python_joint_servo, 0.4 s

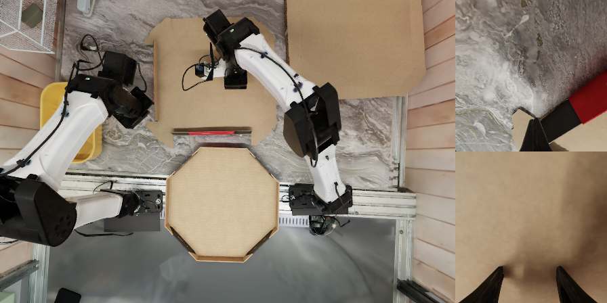R joints 35 140 119 -69 1 -56, 390 -40 15, 0 -1 -100, 100 1 0, 59. L joints -12 95 61 -55 1 -55, 278 244 46, 1 -1 -100, 69 -73 1, 0. Camera 139 -13 739, 2 0 -100, -3 -100 0
right.servo_j([0.603, 2.436, 2.079, -1.204, 0.022, -0.985])
right.gripper.move(0.059)
left.servo_j([-0.205, 1.658, 1.062, -0.960, 0.009, -0.968])
left.gripper.move(0.000)

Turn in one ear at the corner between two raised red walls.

right.servo_j([0.605, 2.435, 2.054, -1.193, 0.025, -0.972])
right.gripper.move(0.060)
left.servo_j([-0.193, 1.680, 1.046, -0.937, 0.003, -0.983])
